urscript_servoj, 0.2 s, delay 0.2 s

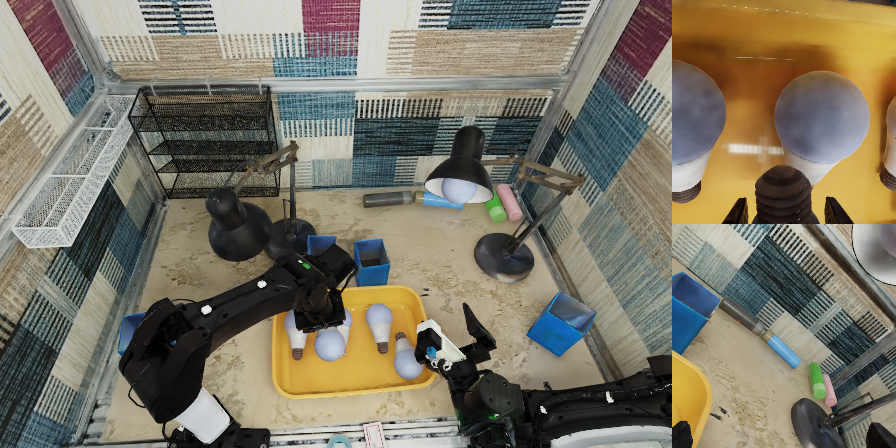R joints 85 54 7 54 79 -48, 186 -143 197, 100 8 -1, 6 -75 66, 89. L joints -43 87 64 -54 0 -53, 228 95 98, 15 -15 -98, 17 -97 17, 39. Camera -163 71 886, 65 0 -76, 1 -100 0
servoj([1.4813, 0.9408, 0.1280, 0.9387, 1.3802, -0.8353]) # right
rq_move(9) # right
servoj([-0.7434, 1.5157, 1.1208, -0.9497, 0.0030, -0.9294]) # left
rq_move(149) # left

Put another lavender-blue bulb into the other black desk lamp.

servoj([1.4554, 0.9959, 0.1417, 0.9537, 1.3128, -0.8148]) # right
rq_move(7) # right
servoj([-0.7066, 1.4859, 1.1491, -0.7119, 0.0390, -1.0501]) # left
rq_move(215) # left
